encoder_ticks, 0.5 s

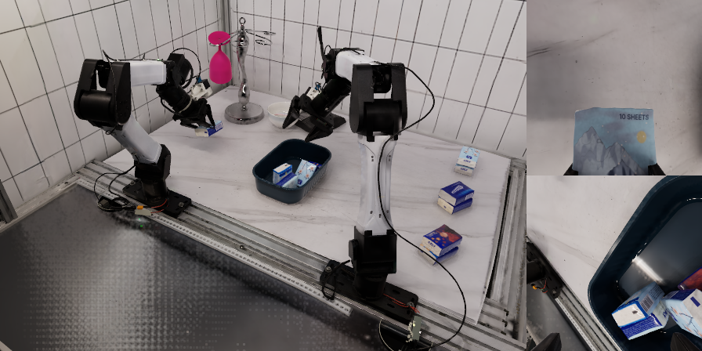R joints 35 115 103 -69 -35 8, 283 20 162, -22 55 -81, 45 -68 -58, 73. L joints 16 57 39 -45 23 3, 240 304 115, 50 -27 -82, 4 -94 34, 41. Camera -589 -391 718, 69 41 -59, 52 -86 1
2451,3351,3224,1266,1648,2140,73,2233,2699,2488,1536,2312,2078,41

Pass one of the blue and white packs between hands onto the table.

2508,3281,3118,1335,1769,2010,74,2444,2652,2396,1584,2250,2262,35
